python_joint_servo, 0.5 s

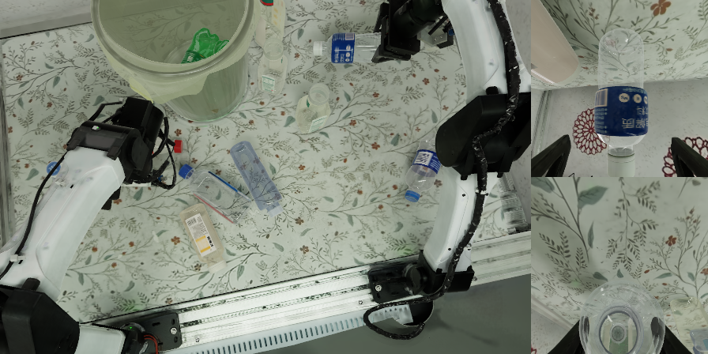R joints -7 141 136 -81 -15 99, 493 -323 109, 12 23 -96, -96 27 -6, 59. L joints -22 108 77 -69 -49 79, 337 308 134, 19 74 -64, -97 26 2, 89. Camera 149 -9 771, 17 -3 -98, -20 -98 0
right.servo_j([-0.127, 2.458, 2.372, -1.416, -0.260, 1.728])
right.gripper.move(0.059)
left.servo_j([-0.385, 1.883, 1.348, -1.210, -0.861, 1.376])
left.gripper.move(0.089)

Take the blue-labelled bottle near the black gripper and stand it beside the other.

right.servo_j([-0.065, 2.255, 2.200, -1.267, -0.187, 1.852])
right.gripper.move(0.048)
left.servo_j([-0.385, 1.883, 1.348, -1.208, -0.861, 1.376])
